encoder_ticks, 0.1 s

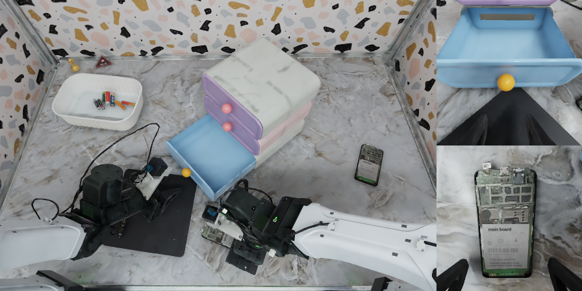R joints 59 91 44 -29 -2 -9, 145 -50 21, 9 23 -97, 93 -36 0, 88. L joints -22 83 12 36 22 15, 264 130 45, 57 -63 -53, -74 -67 0, 44. Camera 7 -5 697, 50 3 -87, 3 -100 -2
2717,3081,2548,1717,2020,1945,88,1802,2994,2181,2456,2301,2216,44

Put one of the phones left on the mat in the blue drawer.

2720,3086,2527,1813,2012,1951,89,1802,2994,2181,2456,2301,2216,43
